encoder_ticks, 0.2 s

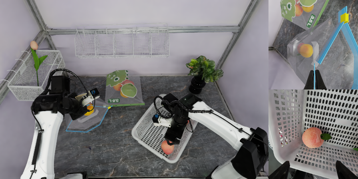R joints 37 91 78 -81 -8 -26, 195 -127 144, -14 8 -99, 87 -46 -16, 84. L joints 4 72 83 -71 11 62, 290 291 268, 51 -16 -85, -78 -51 -37, 1. Camera -113 62 872, 64 -1 -77, -1 -100 0
2467,3079,2941,1126,1960,1750,84,2091,2866,2995,1245,2168,2757,1

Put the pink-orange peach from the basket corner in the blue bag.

2384,3178,2939,1121,1856,1596,84,2091,2866,2995,1245,2168,2757,0
